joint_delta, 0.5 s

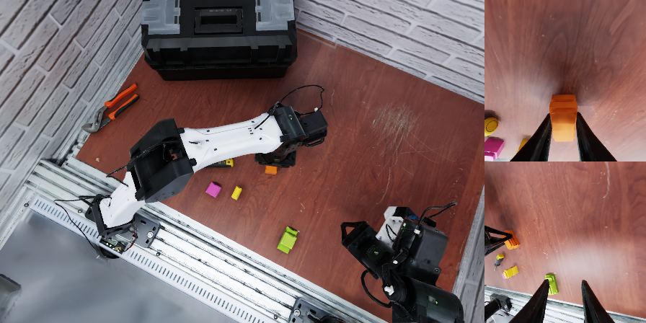R joints 8 63 43 -49 -13 27, 231 -238 107, 31 26 -91, -25 -90 -35, 44. L joints -42 132 109 -66 0 -60, 333 6 27, -1 -1 -100, 31 -95 0, 31. Camera 143 3 754, 20 10 -97, 44 -90 -1

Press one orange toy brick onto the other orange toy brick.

R500500500500500500501 L502512504505496496469
